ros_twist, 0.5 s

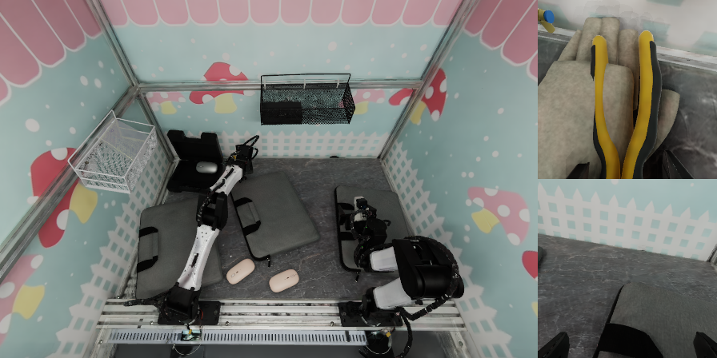R 362 -298 119, 98 6 -17, 9 -99 14, 92. L 657 185 17, 64 17 -75, 22 -97 -3, 47. Camera -124 34 883, 63 1 -77, 1 -100 0

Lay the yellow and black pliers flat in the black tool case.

right_twist: {linear: {x: 0.000, y: 0.000, z: 0.000}, angular: {x: 0.00, y: 0.00, z: 0.00}}
right_gripper: {position: 0.092}
left_twist: {linear: {x: -0.002, y: 0.000, z: 0.000}, angular: {x: 0.00, y: 0.01, z: 0.00}}
left_gripper: {position: 0.045}
